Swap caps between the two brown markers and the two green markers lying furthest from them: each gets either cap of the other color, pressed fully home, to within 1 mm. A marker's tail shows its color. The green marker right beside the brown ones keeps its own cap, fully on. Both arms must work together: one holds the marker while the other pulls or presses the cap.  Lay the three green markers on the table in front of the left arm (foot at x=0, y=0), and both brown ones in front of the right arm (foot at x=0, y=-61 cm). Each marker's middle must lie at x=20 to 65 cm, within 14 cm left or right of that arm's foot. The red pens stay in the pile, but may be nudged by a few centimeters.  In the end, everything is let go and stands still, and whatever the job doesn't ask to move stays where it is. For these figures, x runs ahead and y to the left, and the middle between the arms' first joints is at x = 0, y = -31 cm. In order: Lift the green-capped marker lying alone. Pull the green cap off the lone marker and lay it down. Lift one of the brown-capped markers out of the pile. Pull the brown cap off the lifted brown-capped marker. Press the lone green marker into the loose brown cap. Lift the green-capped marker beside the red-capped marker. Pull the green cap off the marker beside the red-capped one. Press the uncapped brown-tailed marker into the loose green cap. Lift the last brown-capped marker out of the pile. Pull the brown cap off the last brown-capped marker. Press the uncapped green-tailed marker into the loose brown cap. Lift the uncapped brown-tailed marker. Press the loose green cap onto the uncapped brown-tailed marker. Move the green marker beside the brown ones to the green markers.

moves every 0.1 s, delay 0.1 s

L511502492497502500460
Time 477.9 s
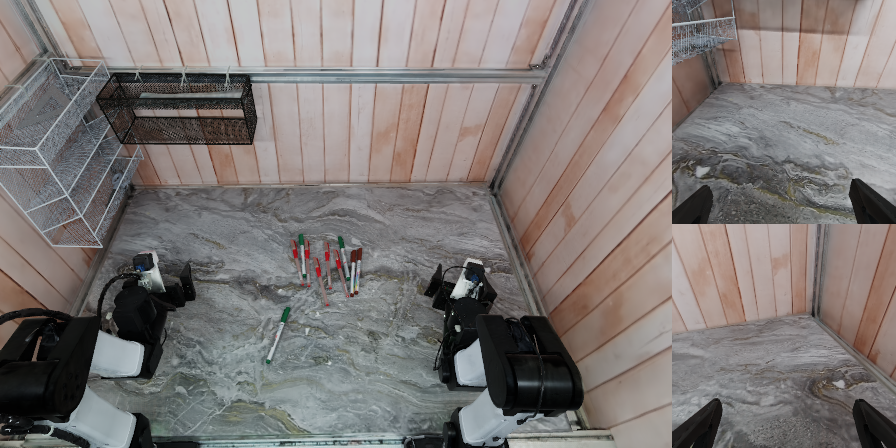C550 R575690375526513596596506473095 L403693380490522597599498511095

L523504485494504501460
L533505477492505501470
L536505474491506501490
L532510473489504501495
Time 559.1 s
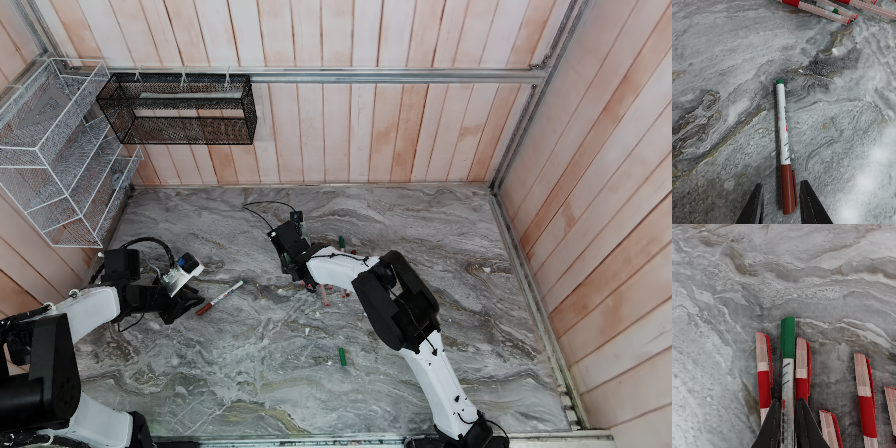C550 R480713404494573568599498512013 L422705367553572544565498424026

R498503505
R498501506
R498498506
R498496505
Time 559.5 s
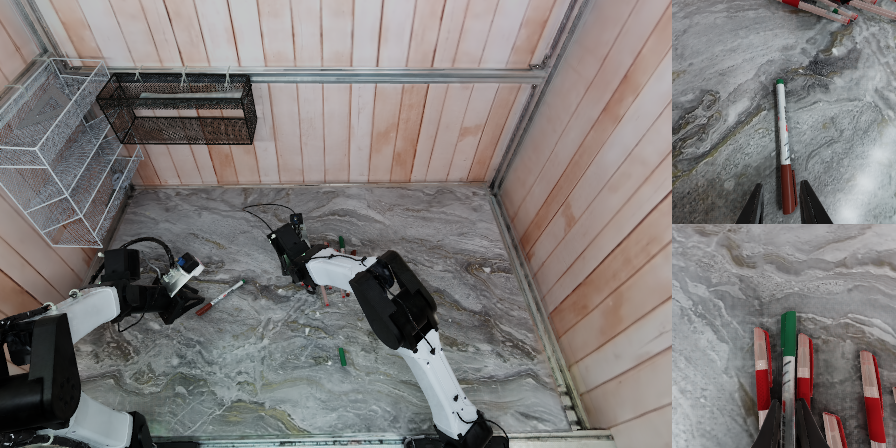C550 R480715404494574567599497512013 L422705367553572544565498424026

R499496505
R499496505
R499496505
R499496504
R499497503
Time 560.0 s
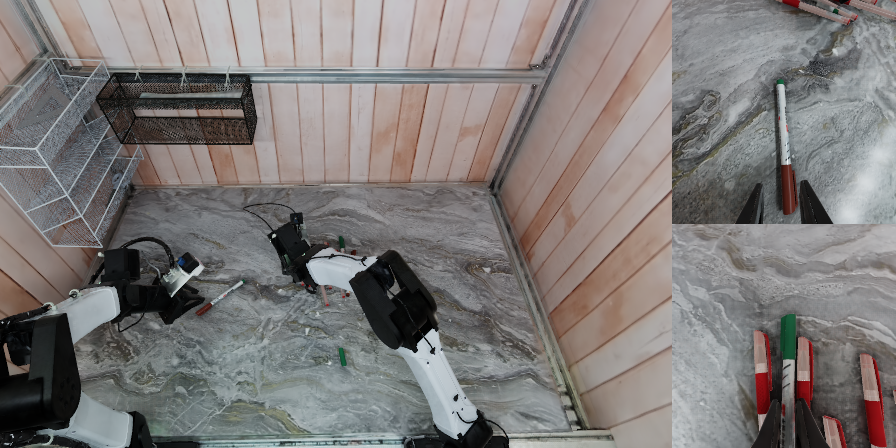C550 R480715404494573568599498512013 L422705367553572544565498424026

R498497502
R499498501
R499498501
R499498501
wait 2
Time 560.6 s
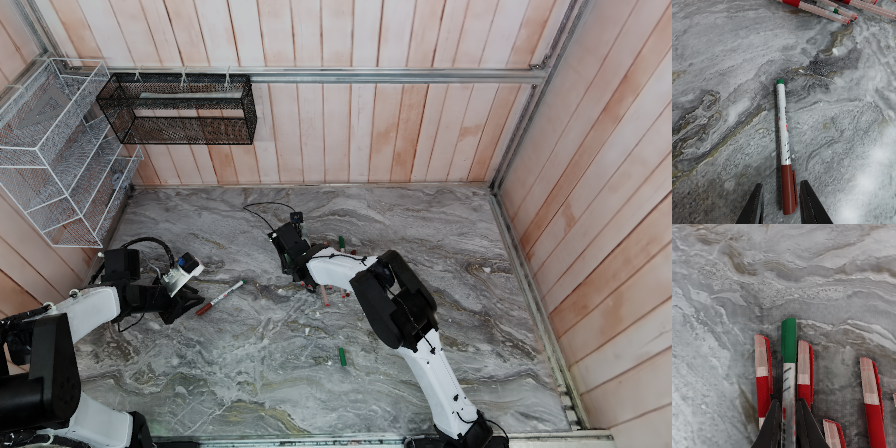C550 R480714405493572569599498512013 L422705367553572544565498424026

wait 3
R498503499500501500500
R497505498
R497506498
R499506499
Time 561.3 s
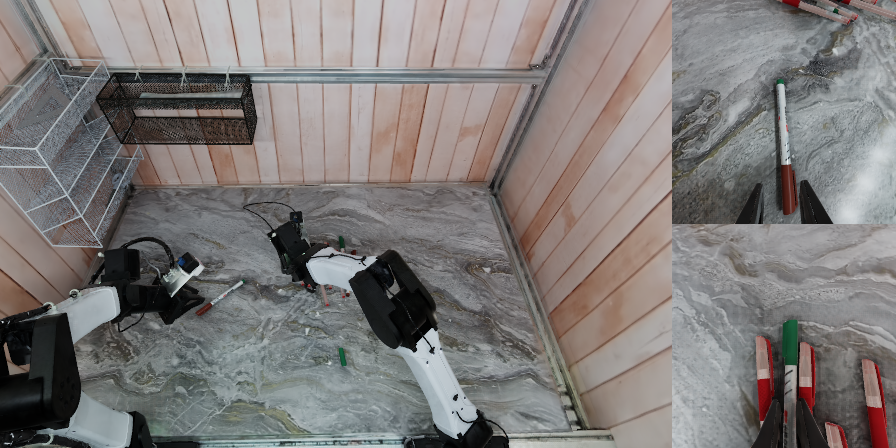C550 R480715405493573568599498512013 L422705367553572544565498424026

R500505499
R500507499
R500507499
R501507499
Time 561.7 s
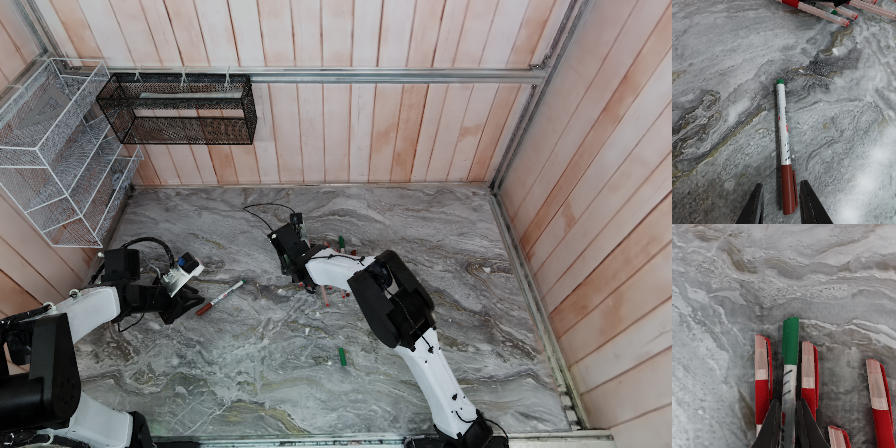C550 R480716405493572569599498512013 L422705367553572544565498424026

R501508498
R501508497
R502508497
R503508496
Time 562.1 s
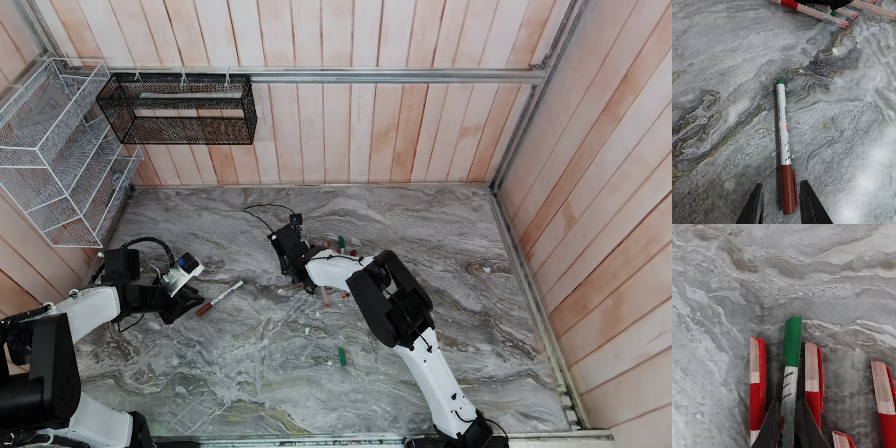C550 R479717406493572569599499512013 L422705367553572544565498424026

R503507496
R503508495
R504508495
R504508495
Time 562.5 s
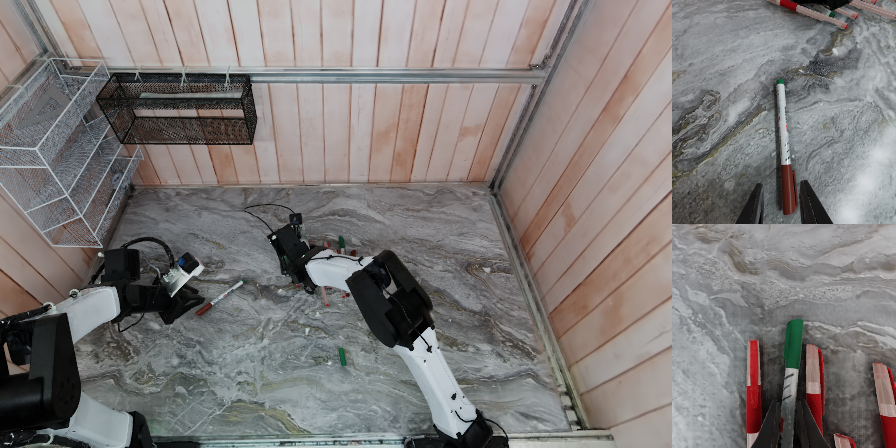C550 R479717406492571570599499512012 L422705367553572544565498424026

R504507495
R503506495
R503506495498501498500
R503506495497501498500
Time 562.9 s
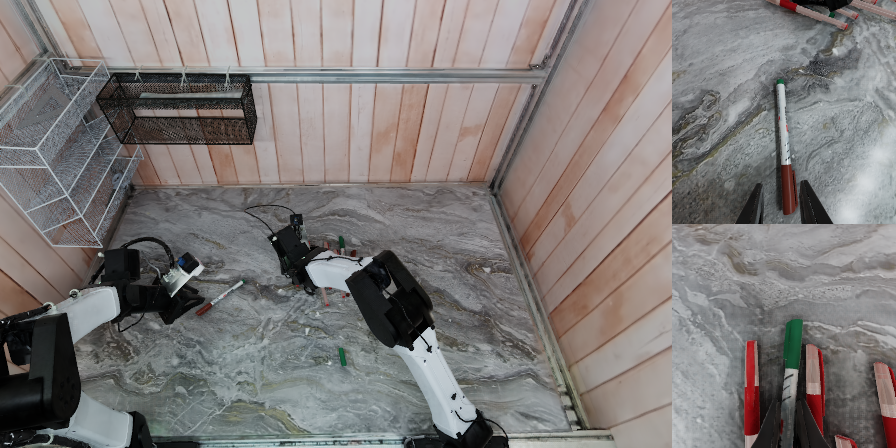C550 R479717406492571570599500511012 L422705367553572544565498424026

R504506495497501497500
R503506495497500497500
R503506495497500497500
R503506496497500497500
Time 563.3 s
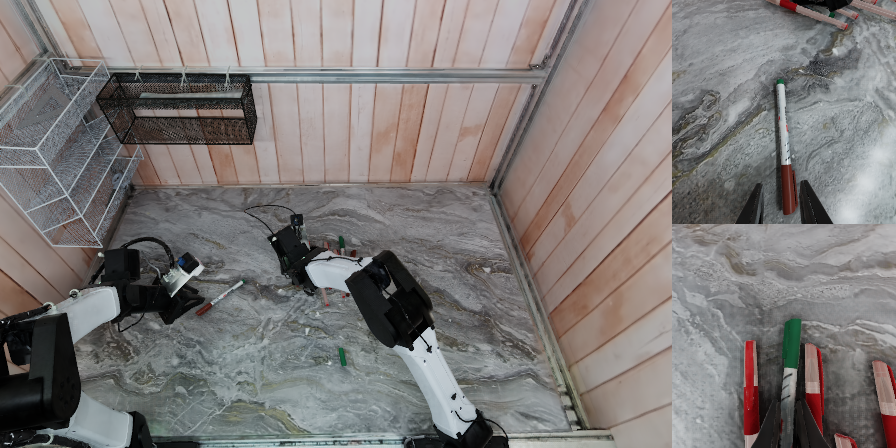C550 R479717406493571570599500510012 L422705367553572544565498424026

R503506496497499498500
R502506496497499498500
R502506496498499498500
R502505497
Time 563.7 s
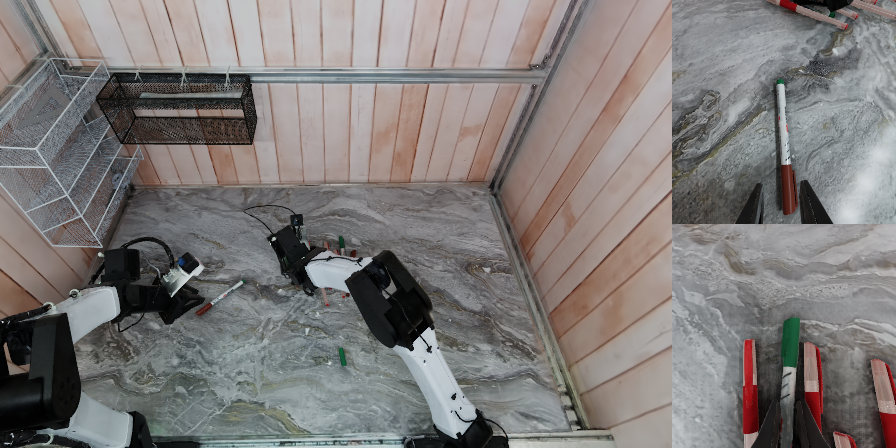C550 R479717406493571570600499510012 L422705367553572544565498424026

R501504497
R501504497
R501504497
R501504497
R501504497
R501504497
R501504497
R501504498
R501504498
R501504498
R501500498
R500496499
R501496499498500499487
R500497500499500499487
R500497501499500500492
R500497501500500501492
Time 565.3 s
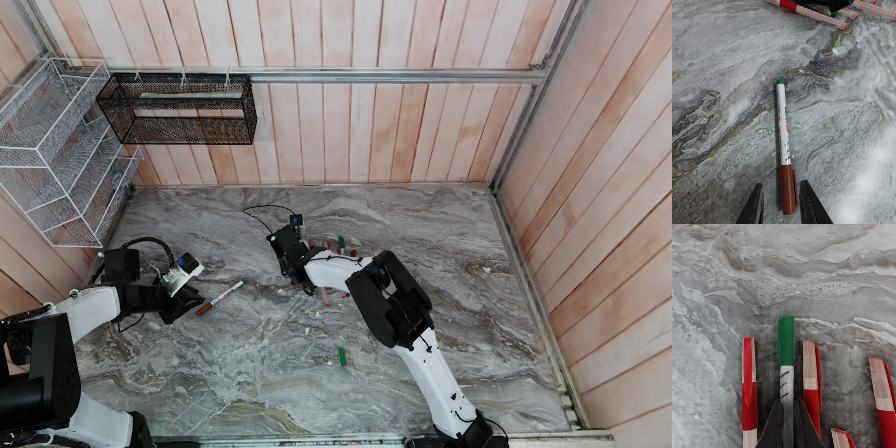C550 R480717406494572569599498510009 L422705367553572544565498424026

R499497501500500501492
R498487501
R498477501
R501463500500499502492 L510496500503503500510
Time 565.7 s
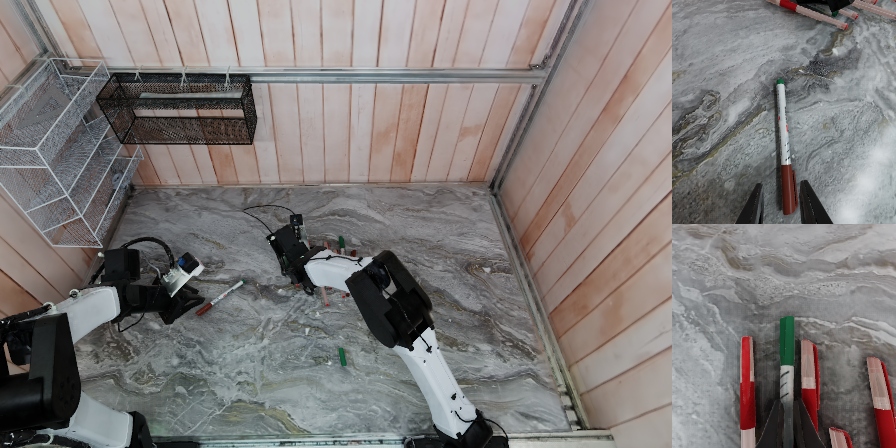C550 R480717405495572569599497510009 L422705367553572544565498424026

R503449500501498503492 L519491500506507501510
R501450503503498504492 L518491500506506501505
R498438507506497507492 L526491499509510502500
R495426512509497509492 L532492499512512502500
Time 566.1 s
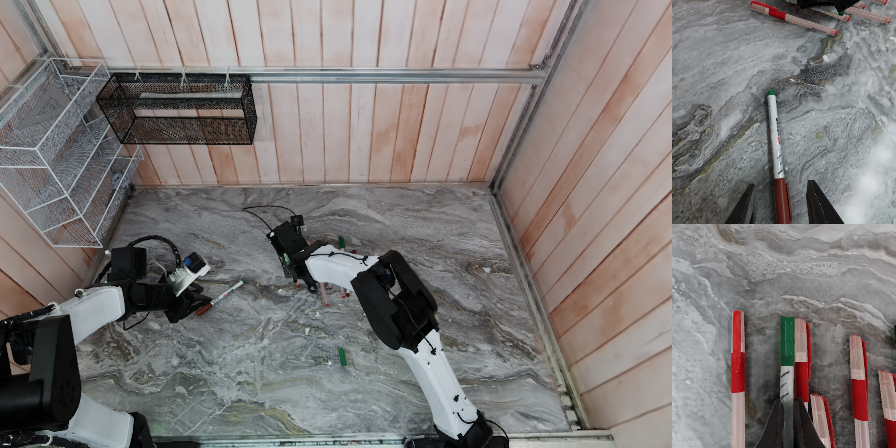C550 R483715400499579561599491513009 L426704368555571544561501421035

R492427516511498511492 L526495497510511502500
R488430522515500512492 L514497497507506502500
R486435528517501514492 L503497499505502501500
R485438530518502514492 L501498498504501501500
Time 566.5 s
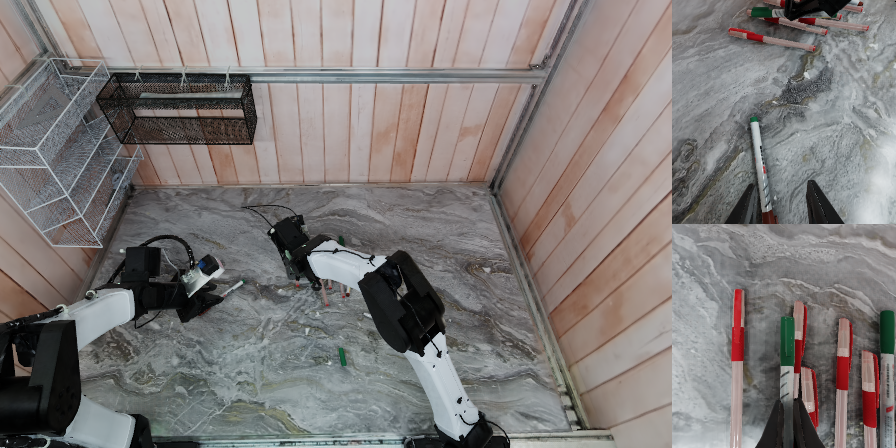C550 R485712396499583556598489518009 L433702368559568543553507416035

R494436520518494515492 L515498497507506502500
R503435509517487516492 L529497496511512503500
R511438498516481516492 L541497497515516503500
R510446496515478515492 L542497500517517504500
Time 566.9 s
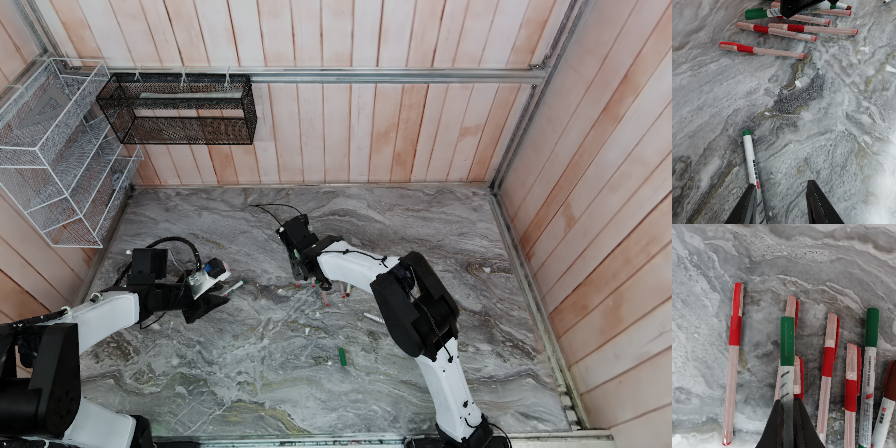C550 R490707393493583555597491524009 L439702367562566542546513412035

R506456494515475514492 L541498503518516504500
R504462492515473513492 L540500505519516504500
R504465491515473513492 L539502505518516505500
R504465492516472514492 L538503505518515505500
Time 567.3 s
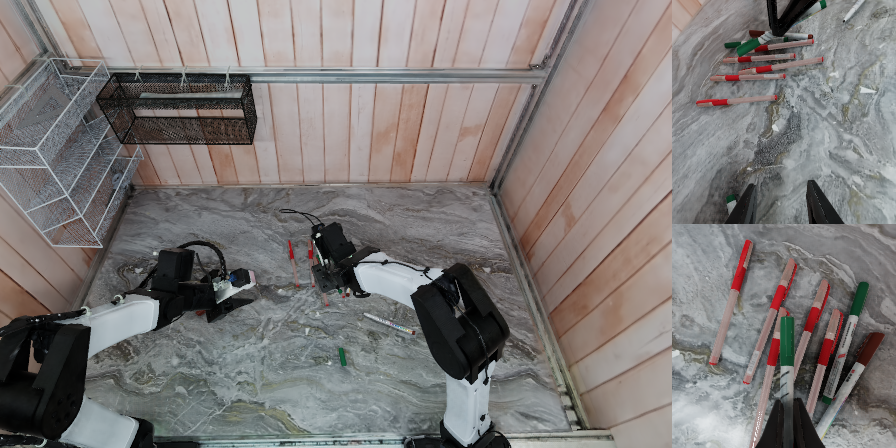C550 R499705382478584550589497545009 L454700366570560539527529408035

R505465492516472514492 L539500505518515505500
R506467492516472513492 L540496507519515505500
R506470490516471513492 L541493510520515505500
R507475488516470512492 L542490513521515504500
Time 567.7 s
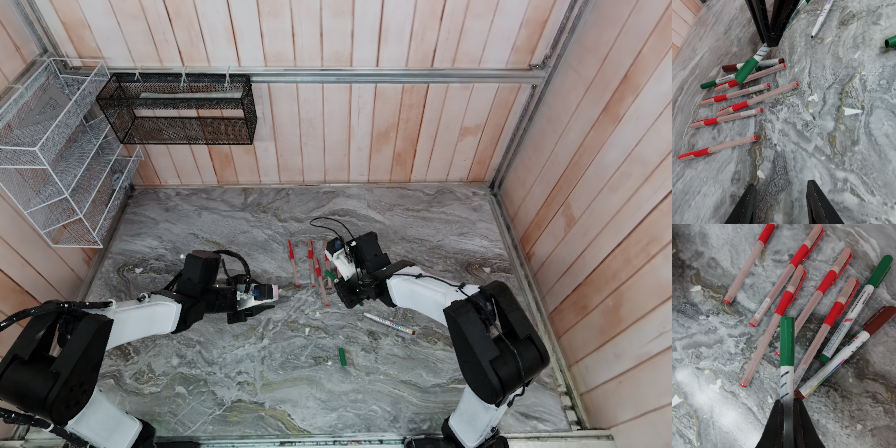C550 R508705372462583541576503564009 L467702364575557533508542409035

R509477486515470511492 L542491512521515504500
R509476485515470511492 L541493510521515504500
R510476484514470510492 L543494508520515504500
R510478483514471509492 L542495508518513504500
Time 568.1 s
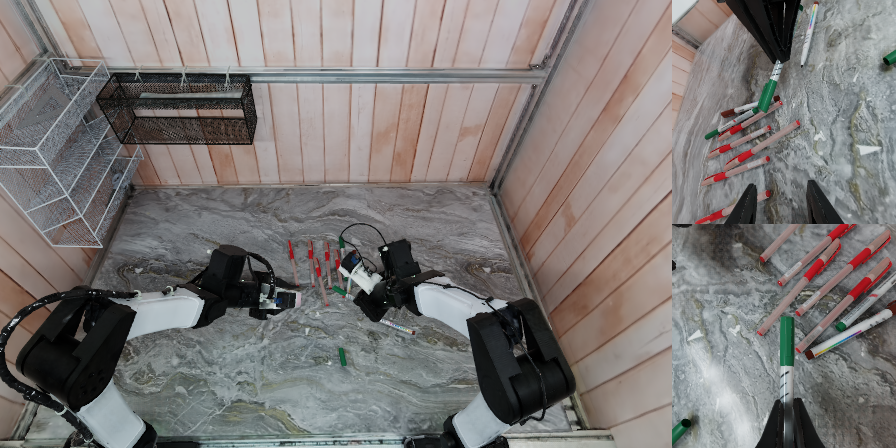C550 R516706364448580530558508581009 L481700365580554527490557418035

R504480488513476508492 L532496508514509503500
R501481492512481507492 L527498506511505502500
R499482496511485507492 L523500504508501502500
R499482499511488507492 L523501503506500502500
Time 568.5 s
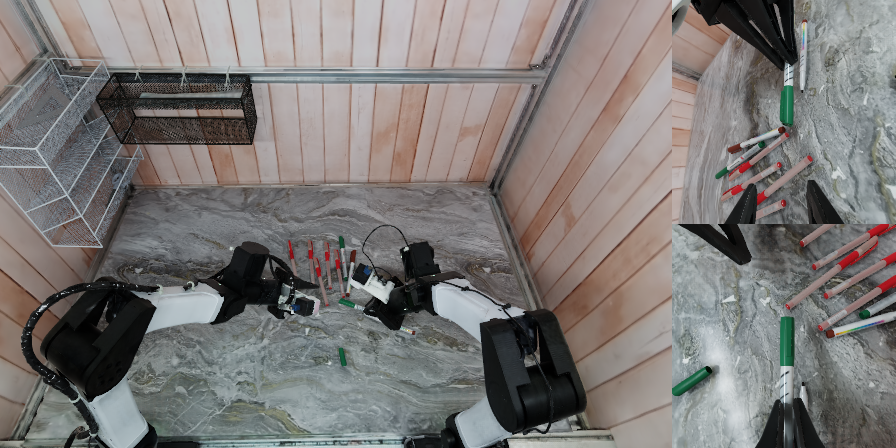C550 R520705357440578519541509591009 L492699365582552523479565427035

R499482503511490506492 L520500504505499501500
R497483507511493506492 L516499506504498500500
R495483510511495506492 L513500506504497500500
R494483513511497506492 L512500506503496500500
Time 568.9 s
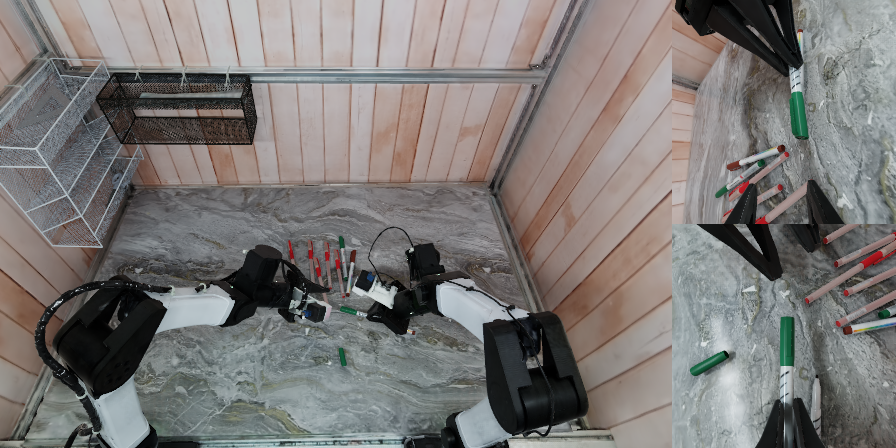C550 R522704353438577514533510594009 L498700363582552522476567430035

R494483514511498506492 L512500505502496500500
R494483515511499505492 L512499506502496500500
R494483515511499505492 L512499506502496500500
R495485515510500505492 L511499507502496500500
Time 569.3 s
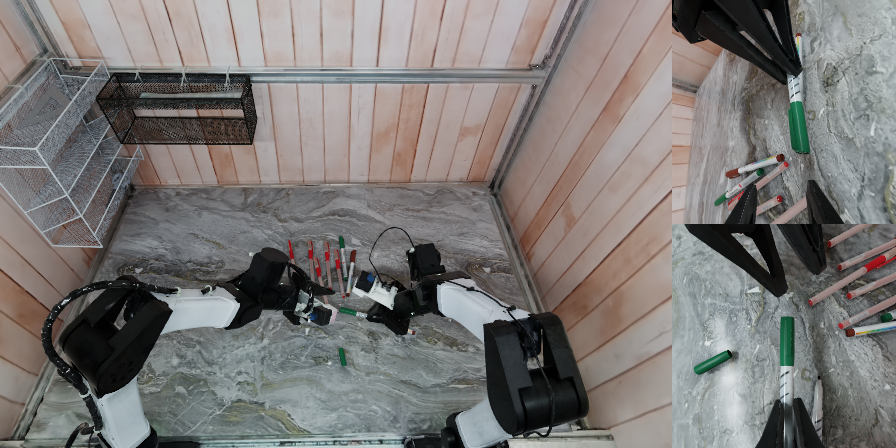C550 R521703353436576515531508595009 L501700362582553522475568431035

R496489514508500504492 L508499507501496500500
R497493511506500502492 L505499508501496499500
R498496507504500501492 L503498508501496499500
R499498504 L503499508501496499500
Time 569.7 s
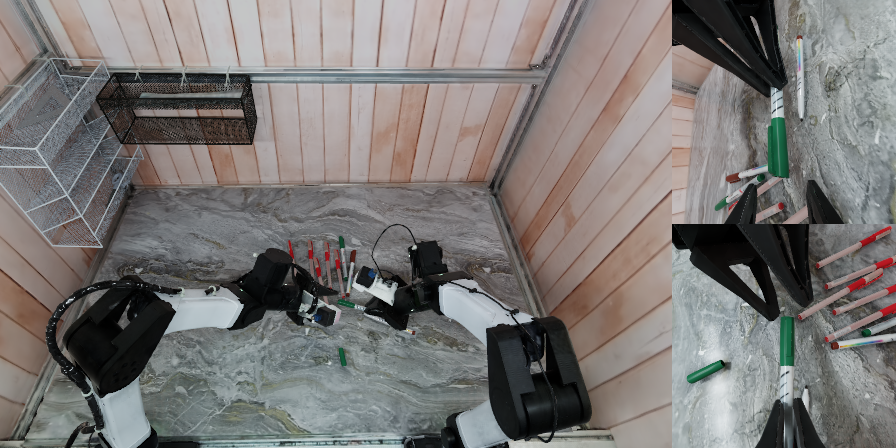C550 R520700356434573519531503595009 L502700362582553522475568431035

R500499502 L503499507501496500500
L503499507501496500500
L503499506501497500500
L502498504
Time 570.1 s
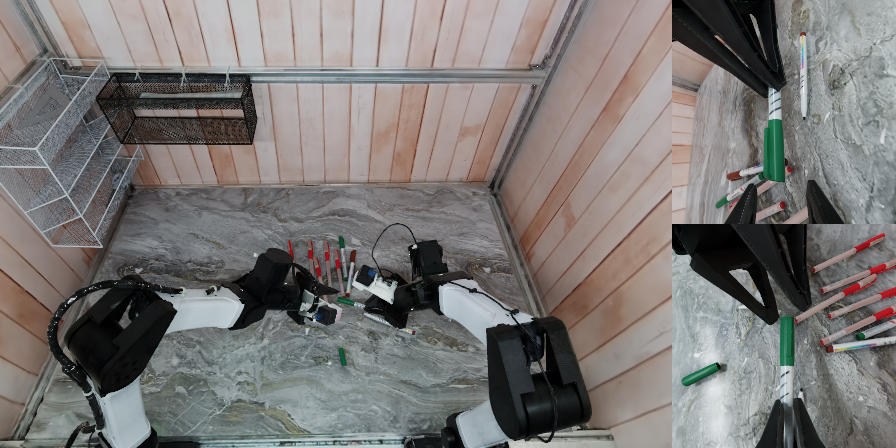C550 R520700357434572520531502595009 L502701363582553524476568431035

L501499502
hold
hold
hold
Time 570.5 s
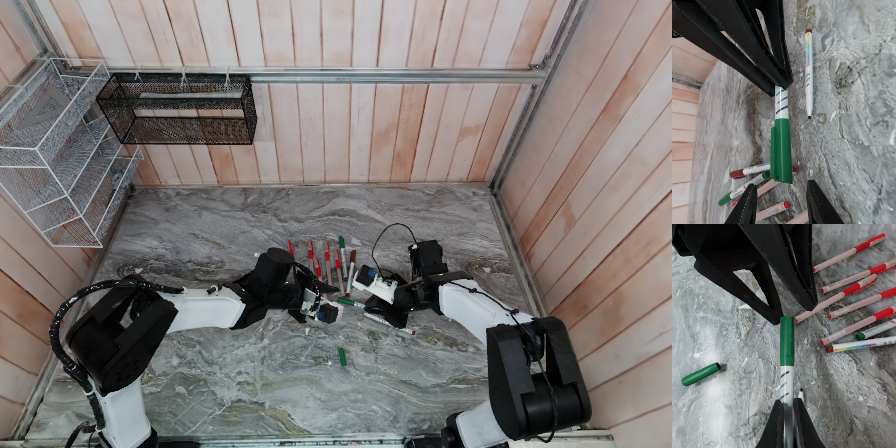C550 R520700357434572520531502595009 L503700364581552526477569431035

hold
L508502498
L515503497500499499500
L520503495
L519502496
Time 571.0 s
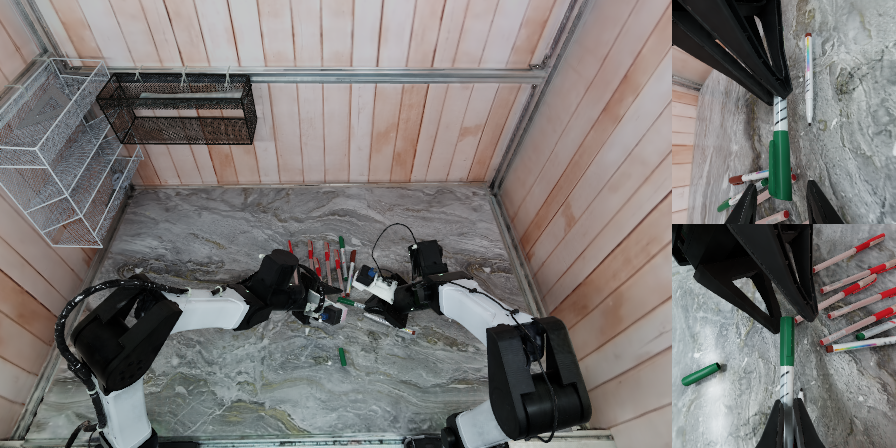C550 R520700357434572520531502595009 L507701362581552525477569431035

L511499500
L504498503
L499499504
L499499503
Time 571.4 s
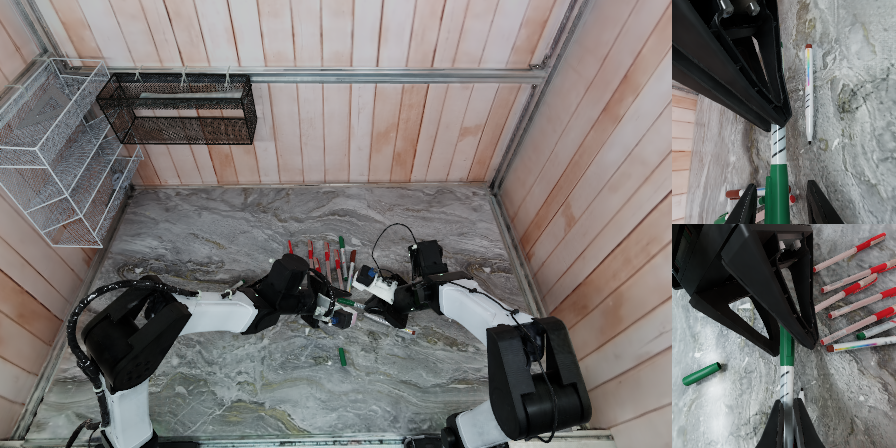C550 R520700357434572520531502595009 L510701361582552526478569431035

L499500502500500500464
L499500502500500500465
L499500502500500500486
L499501501500500500488
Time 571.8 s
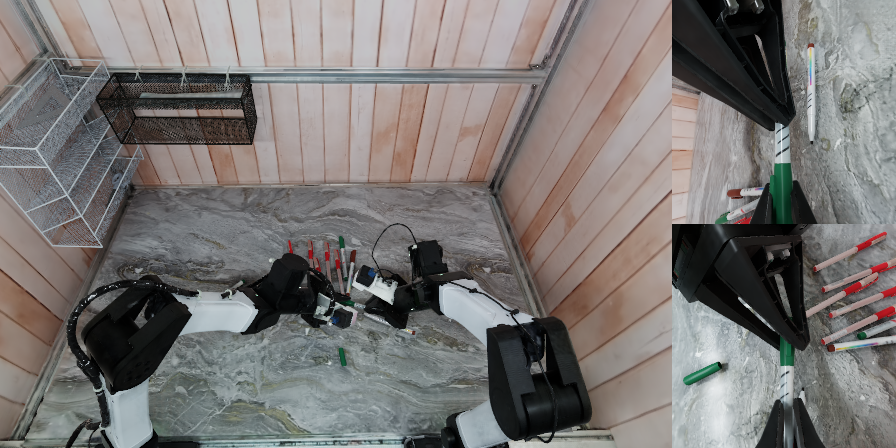C550 R520700357434572520531502595009 L510701362582552526478569431013

L499500501500500500488
L499500500500500500488
L497500501
L495499502
L493499502
L491499503
L489499503
L486499504
L483499504
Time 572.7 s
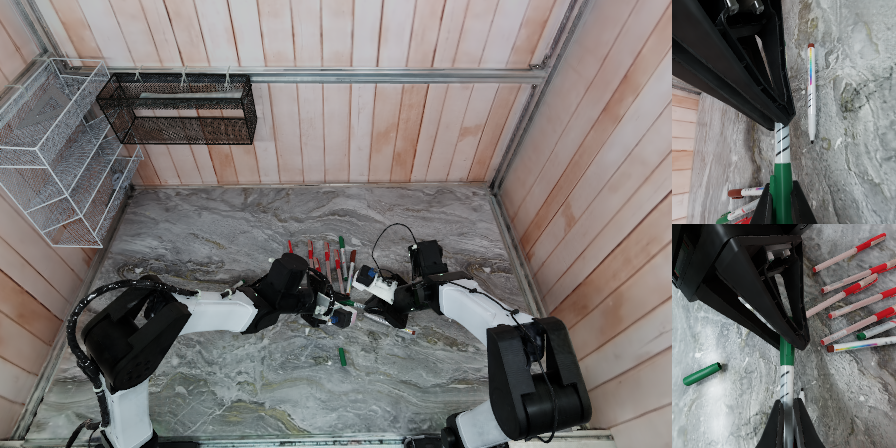C550 R520700357433572520531502595009 L510701362582551526478570432013

L480499504
L475500505500500501490
R502501499 L471501506
R502502499 L470502506
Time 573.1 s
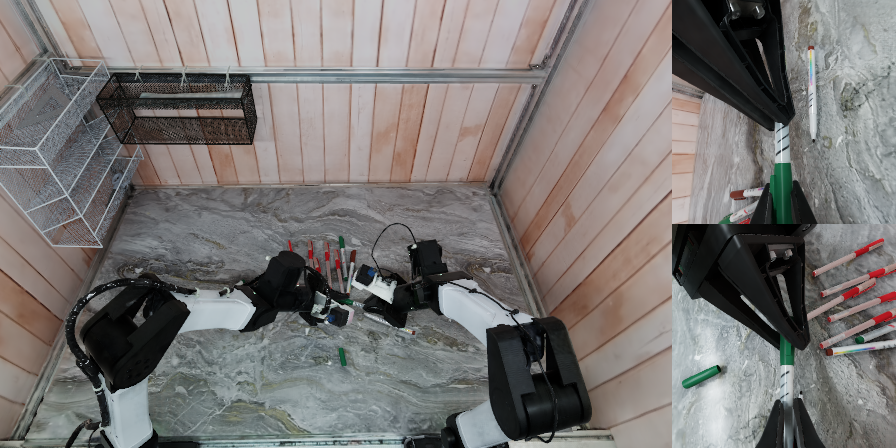C550 R519699357433571520530501595009 L509700362584550524477570432013

R503503499 L469503507499497503490
R500501498 L478501503500498503490
R497500497 L484500499
R497499499 L485499497500500502490
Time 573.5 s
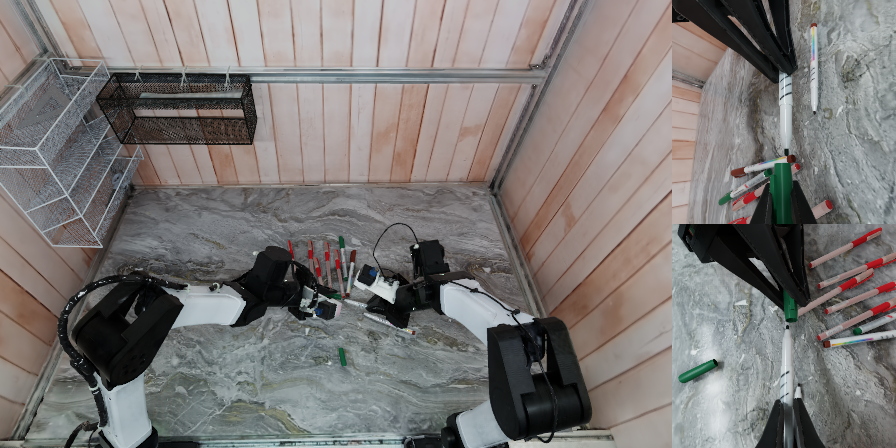C550 R521700357435573521532502595009 L502701366582551526479569431013

R497498500 L485499496
R497498500 L486498495499500501490
R497498500 L490497493
R497498501 L493496491
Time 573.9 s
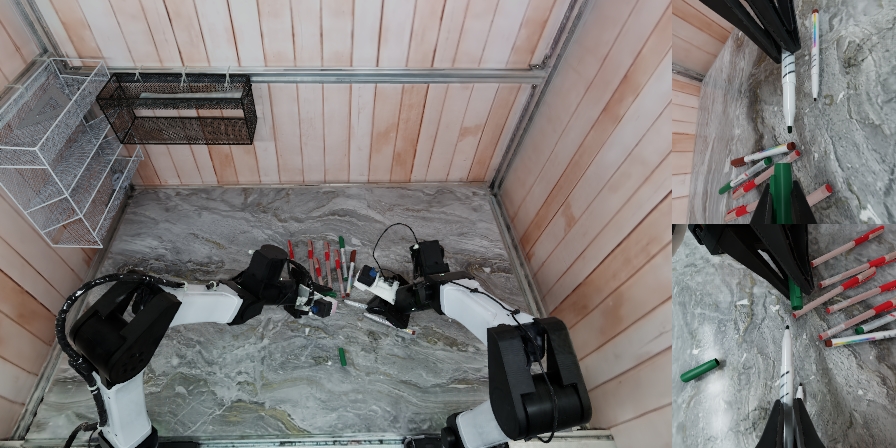C550 R521701357435573520532502595009 L499702368581552527480569431013

R498498501 L494496491
R498498501 L494496491
R498499501 L494496491
L496496492
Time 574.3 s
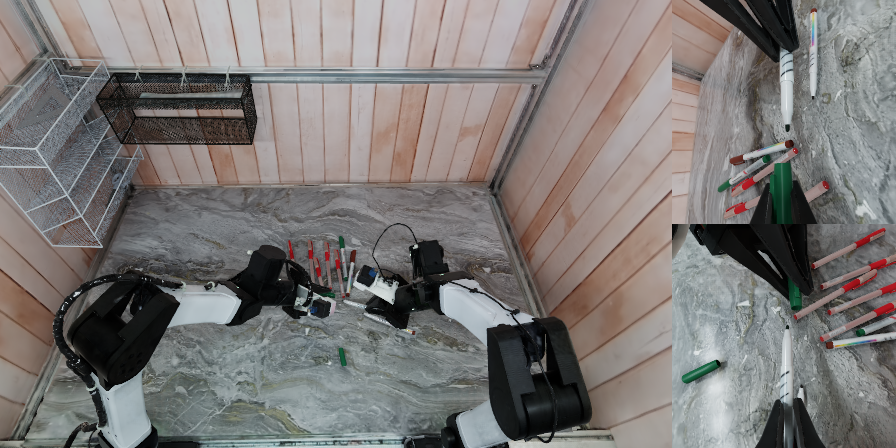C550 R521700357434572520531502595009 L498702367581552527479569430013

L498497495
L499500497
L499502498
L499502499
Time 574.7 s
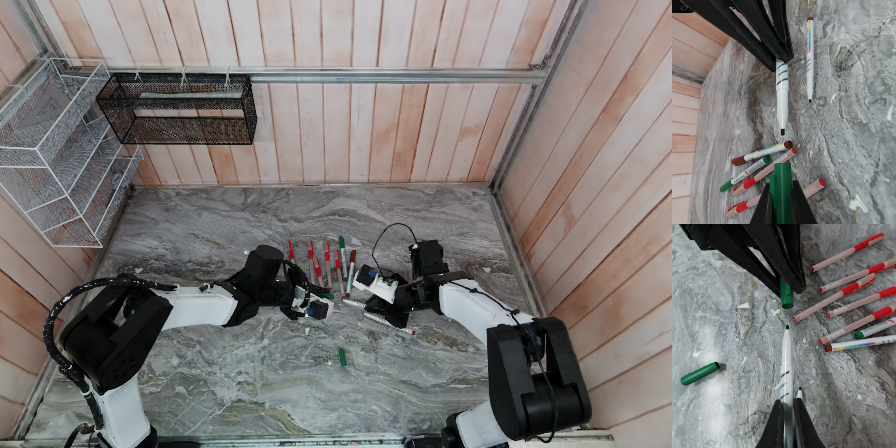C550 R520700357434572521531501595009 L498701366582552526479569431013

hold
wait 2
R510503494
R520505488499502500492
R529511479499505500492
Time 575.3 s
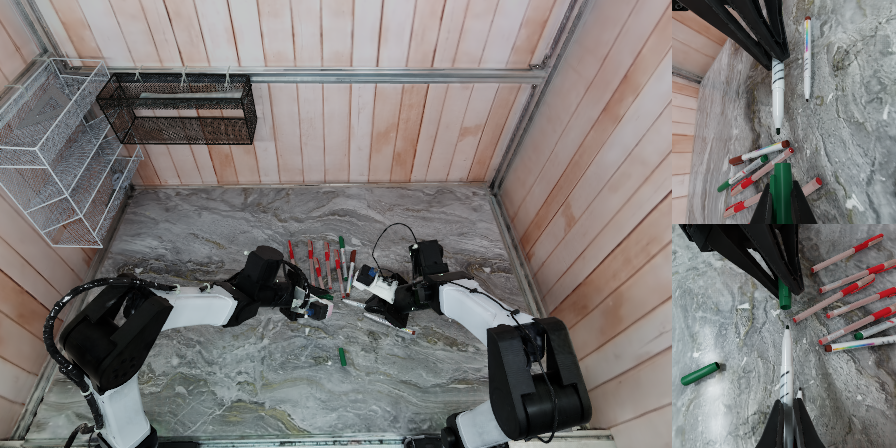C550 R521700357434572521531501595009 L498701366581552526478568430013

R534517471498506499492
R529519470498505499492
R525524474499504499492
R523530476499503500492
